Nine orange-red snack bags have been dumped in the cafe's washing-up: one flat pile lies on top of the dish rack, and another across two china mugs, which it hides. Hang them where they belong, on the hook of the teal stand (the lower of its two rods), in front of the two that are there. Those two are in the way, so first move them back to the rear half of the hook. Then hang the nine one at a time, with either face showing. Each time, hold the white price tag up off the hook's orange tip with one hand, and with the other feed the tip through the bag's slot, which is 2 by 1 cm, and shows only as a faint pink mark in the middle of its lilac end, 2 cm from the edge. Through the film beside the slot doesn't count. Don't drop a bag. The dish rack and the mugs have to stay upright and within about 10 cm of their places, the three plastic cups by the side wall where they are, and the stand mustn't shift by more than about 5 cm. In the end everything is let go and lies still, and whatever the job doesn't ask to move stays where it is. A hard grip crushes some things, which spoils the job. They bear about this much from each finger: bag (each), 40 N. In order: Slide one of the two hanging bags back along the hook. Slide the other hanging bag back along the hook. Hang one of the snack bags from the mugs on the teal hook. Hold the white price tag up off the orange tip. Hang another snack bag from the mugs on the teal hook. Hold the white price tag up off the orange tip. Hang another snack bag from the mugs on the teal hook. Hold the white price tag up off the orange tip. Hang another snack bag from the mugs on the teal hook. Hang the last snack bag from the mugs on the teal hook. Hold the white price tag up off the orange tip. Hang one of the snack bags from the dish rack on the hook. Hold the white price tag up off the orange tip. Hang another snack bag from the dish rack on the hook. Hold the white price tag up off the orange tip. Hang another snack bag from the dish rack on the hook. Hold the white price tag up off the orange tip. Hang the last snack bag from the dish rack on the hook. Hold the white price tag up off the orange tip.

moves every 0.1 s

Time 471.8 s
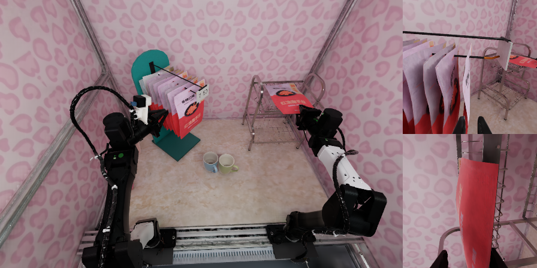C550 R615634400501515599501599485036 L466605369564498577576492436014

R497504498515499501494
R497496497513499501488
R497490498510499501488
R497489498507499502488
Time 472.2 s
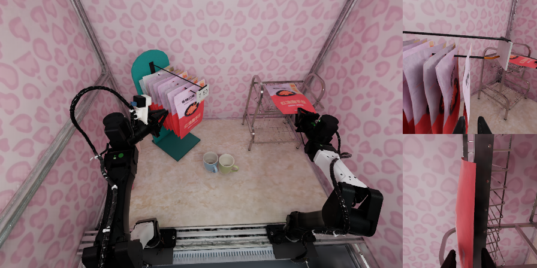C550 R615635400501505600502600495020 L466605369564498577576492436014

R497495498504499502488
R497499498502498502490
R497497498503498502495
R497497498503499502500
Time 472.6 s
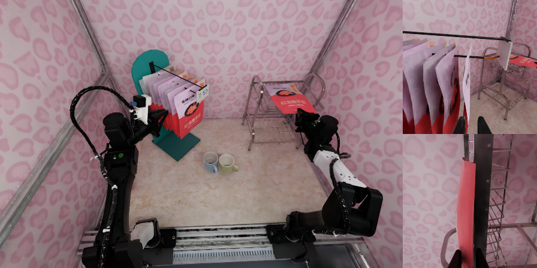C550 R615635400501505600501600495012 L466605369564498577576492436014

R497496498
R498496498
R498496498
R498496499
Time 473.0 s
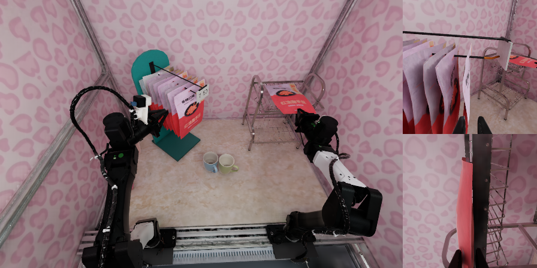C550 R615635399501503600500600497012 L466605369564498577576492436014

R498497499
R498497499
R498497499
R498497499
R498497499
R498497499
R499497499
R499497499
R499497499
R499497500
R499497500
